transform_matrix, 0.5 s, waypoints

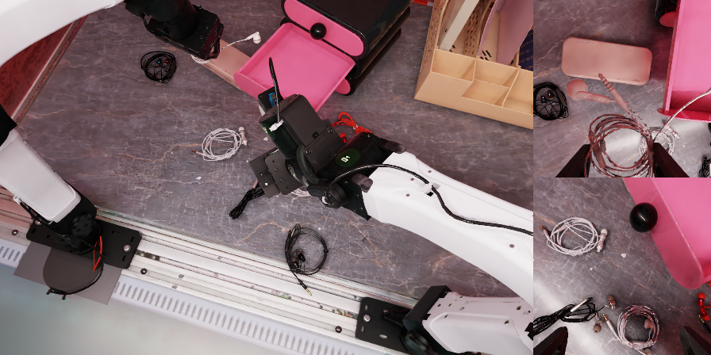R 210 -20 115, 48 34 -81, 71 -70 12, 89. L 349 177 165, 34 -11 -93, -25 -97 2, 48. Camera -89 -65 704, 39 11 -92, 27 -96 0
right matrix: 0.526 0.705 0.476 0.210 0.632 -0.698 0.337 -0.020 0.570 0.124 -0.812 0.115; gripper: 0.089
left matrix: 0.906 -0.254 0.340 0.349 -0.232 -0.967 -0.105 0.177 0.355 0.017 -0.935 0.165; gripper: 0.048

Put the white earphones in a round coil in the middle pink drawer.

right matrix: 0.066 0.997 0.047 0.215 0.866 -0.080 0.493 -0.058 0.496 0.008 -0.868 0.101; gripper: 0.090
left matrix: 0.934 -0.216 0.285 0.366 -0.208 -0.976 -0.058 0.065 0.291 -0.005 -0.957 0.181; gripper: 0.031
